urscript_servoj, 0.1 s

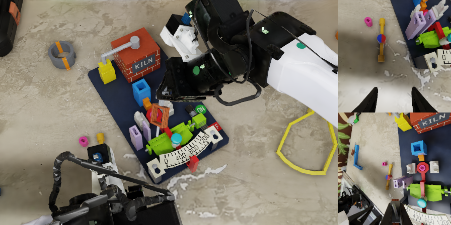R joints 34 103 92 -50 -25 23, 321 7 184, 11 61 -79, 34 -77 -55, 12. L joints -75 80 52 -54 -34 -86, 157 89 101, 57 3 -82, 20 -98 10, 48. Camera 11 17 709, 46 -3 -89, -3 -100 2
servoj([0.5921, 1.8018, 1.6093, -0.8677, -0.4447, 0.4086]) # right
rq_move(224) # right
servoj([-1.3109, 1.3918, 0.9129, -0.9397, -0.5960, -1.5050]) # left
rq_move(126) # left

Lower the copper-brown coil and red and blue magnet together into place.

servoj([0.6524, 1.7324, 1.4860, -0.6400, -0.2133, 0.3300]) # right
rq_move(255) # right
servoj([-1.4449, 1.4661, 0.8583, -1.0805, -0.8731, -1.7661]) # left
rq_move(124) # left
